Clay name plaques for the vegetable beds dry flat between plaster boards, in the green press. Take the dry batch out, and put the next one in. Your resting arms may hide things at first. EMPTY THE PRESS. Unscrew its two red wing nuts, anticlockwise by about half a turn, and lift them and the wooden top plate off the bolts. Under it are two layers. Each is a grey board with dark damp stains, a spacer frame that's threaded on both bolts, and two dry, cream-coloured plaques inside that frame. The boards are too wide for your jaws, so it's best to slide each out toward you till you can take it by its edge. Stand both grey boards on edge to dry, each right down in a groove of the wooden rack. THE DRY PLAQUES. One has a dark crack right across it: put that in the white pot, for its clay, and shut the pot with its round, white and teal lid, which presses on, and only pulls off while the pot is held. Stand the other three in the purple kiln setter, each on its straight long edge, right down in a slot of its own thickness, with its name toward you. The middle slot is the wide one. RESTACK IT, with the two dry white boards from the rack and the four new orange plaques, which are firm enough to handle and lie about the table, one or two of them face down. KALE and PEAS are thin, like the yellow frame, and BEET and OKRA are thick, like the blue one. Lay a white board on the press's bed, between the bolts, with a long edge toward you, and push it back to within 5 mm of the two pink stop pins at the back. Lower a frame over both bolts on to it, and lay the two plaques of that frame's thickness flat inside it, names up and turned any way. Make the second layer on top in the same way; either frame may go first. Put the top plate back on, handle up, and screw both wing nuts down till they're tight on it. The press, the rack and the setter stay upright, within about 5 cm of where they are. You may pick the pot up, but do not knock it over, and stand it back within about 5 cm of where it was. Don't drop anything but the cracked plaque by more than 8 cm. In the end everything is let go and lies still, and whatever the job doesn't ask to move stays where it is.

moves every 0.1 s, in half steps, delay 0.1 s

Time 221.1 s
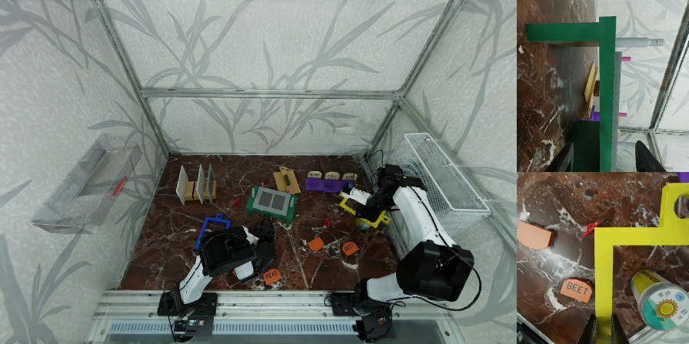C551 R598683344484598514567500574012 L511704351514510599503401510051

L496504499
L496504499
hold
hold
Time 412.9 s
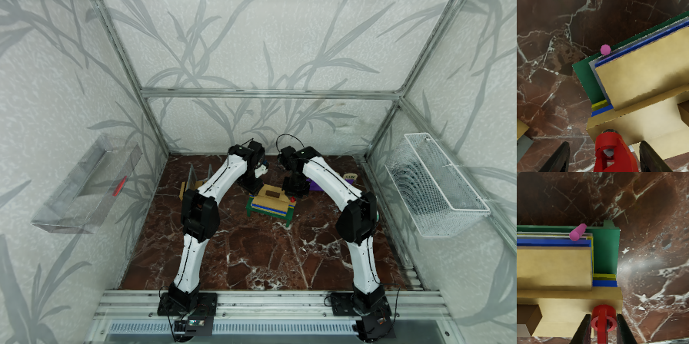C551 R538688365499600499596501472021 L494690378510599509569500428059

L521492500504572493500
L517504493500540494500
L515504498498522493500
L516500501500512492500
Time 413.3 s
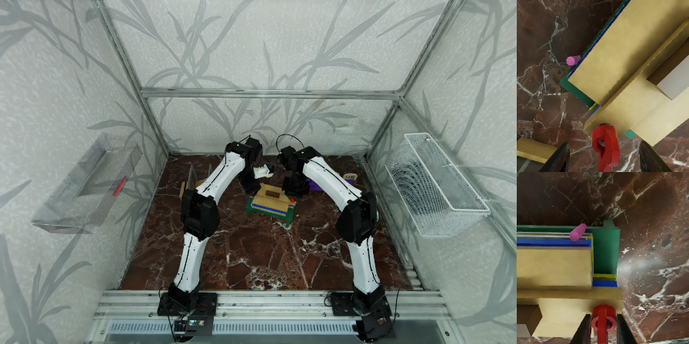C551 R538688365499600499596501472021 L495688378513599507539501408059

L516500503500508492500
L513500504501504493500
L510498504
L506498503
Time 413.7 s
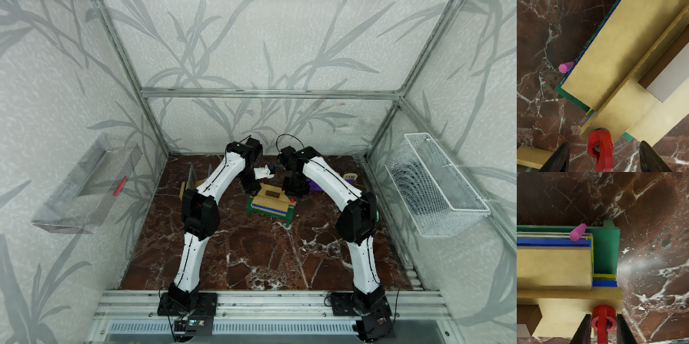C551 R538688365499600499596501472021 L496688378516599505535499406059

L503498503
hold
hold
hold
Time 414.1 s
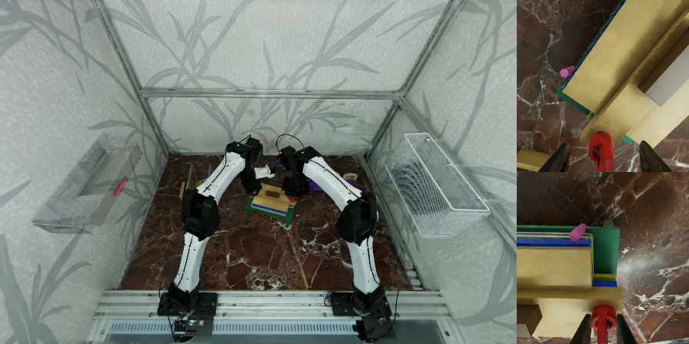C551 R538688365499600499596501472021 L497688378517598506535499406059

hold
hold
hold
L497500500499500501460
L499500501499500501460
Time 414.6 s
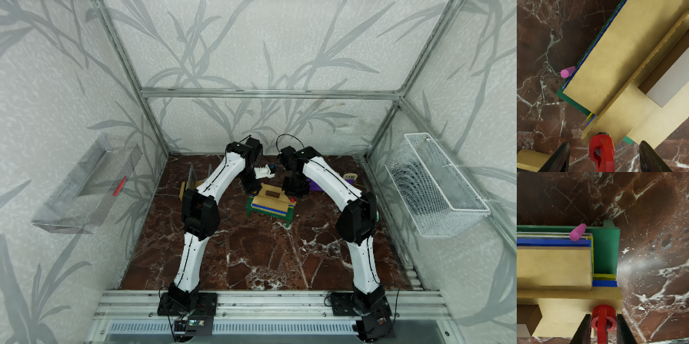C551 R538688365499600499596501472021 L497688378518598506535499406049

L497498503500500500460
L500498500500500500478
L500498500500500500479
L499500499497500500479
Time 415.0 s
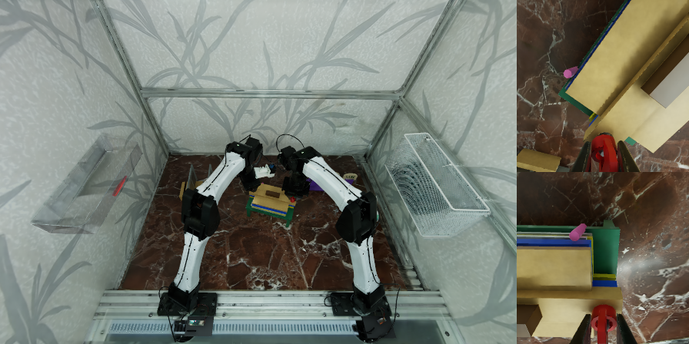C551 R538688365499600499596501472021 L497688379517598507535500406021

L499498499497474500490
L500498500497450500490
L500498500499426499490
L497498500499412501490
L494498500499404501490
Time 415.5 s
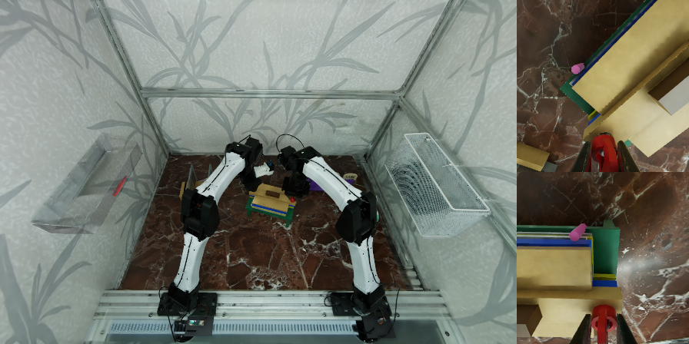C551 R538688365499600499596501472021 L497688379517598508552498415021

L494498500499402501490
L494498500501402501490
L494498500503402503490
L494498500502402504490
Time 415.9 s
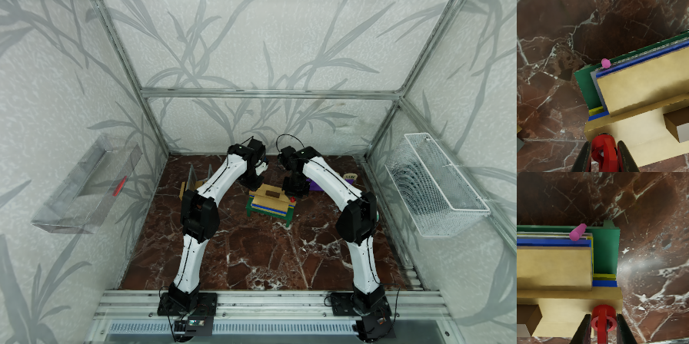C551 R538688365499600499596501472021 L496688379512598513584497445021

L494498500500402503490
L494496500502402504490
L496496502502402504490
L494498500502404504490
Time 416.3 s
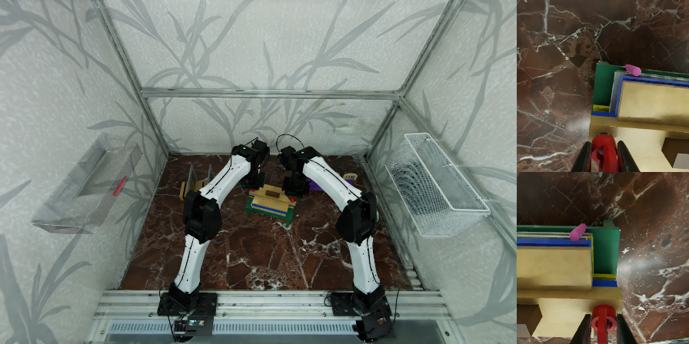C551 R538688365499600499596501472021 L496688379505598517599497487021

L493502499500404503490
L493504499502430504490
L493504499500456506490
L493504499502476507490
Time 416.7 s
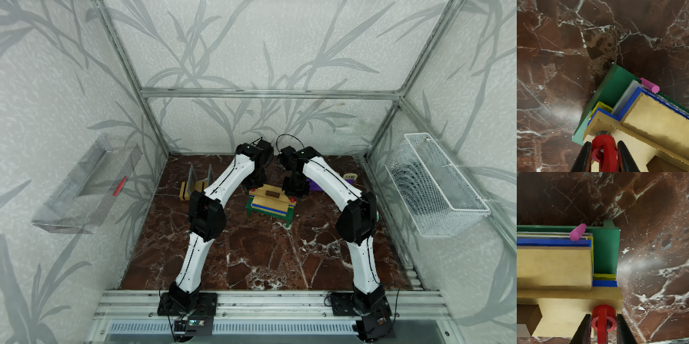C551 R538688365499600499596501472021 L496688379499599517596497526021

L496504502502488507490
L496504502502492507490
L496504502502496507490
L496504502502498507490
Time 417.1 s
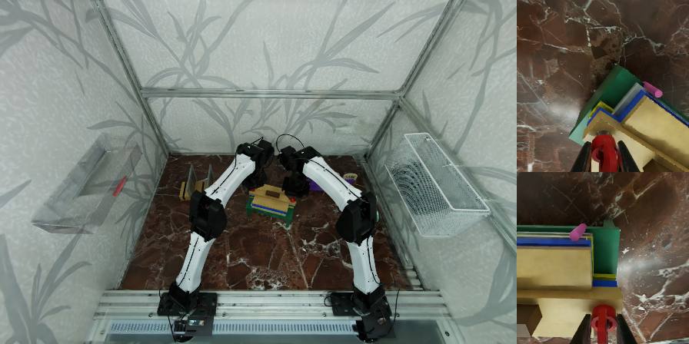C551 R538688365499600499596501472021 L496688379497599516594497533021

L496502502
hold
L496500502
hold
